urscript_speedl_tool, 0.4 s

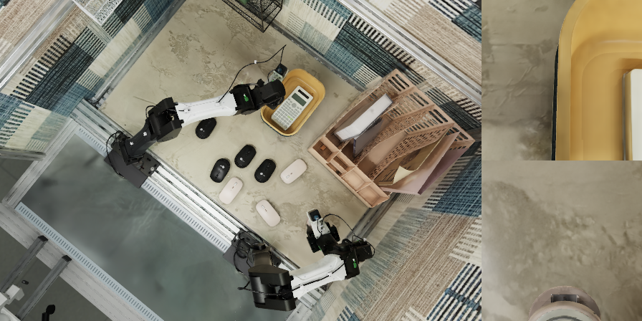R 240 1082 -170, -20 89 41, 91 1 42, 35. L 110 1093 328, 47 76 46, 78 -11 -62, 5. Camera 1187, -2 100 6, 100 2 0

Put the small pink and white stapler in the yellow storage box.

speedl(in_tool([0.000, 0.000, 0.000, 0.00, 0.00, 0.00]), a=5) # right
rq_move(200) # right
speedl(in_tool([0.005, -0.001, -0.011, 0.01, -0.04, 0.00]), a=5) # left
rq_move(144) # left
